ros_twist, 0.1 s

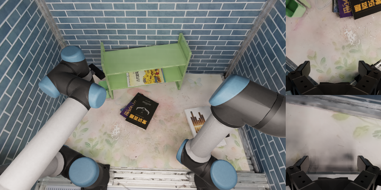R 296 -441 25, 8 -39 -92, -98 -20 0, 85. L 328 302 304, -3 0 -100, -68 -74 2, 85. Camera -113 29 1000, 55 3 -83, 2 -100 -2

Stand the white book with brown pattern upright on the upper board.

right_twist: {linear: {x: 0.002, y: 0.037, z: -0.004}, angular: {x: 0.15, y: 0.02, z: -0.05}}
right_gripper: {position: 0.085}
left_twist: {linear: {x: 0.000, y: 0.000, z: 0.000}, angular: {x: 0.00, y: 0.00, z: 0.00}}
left_gripper: {position: 0.085}
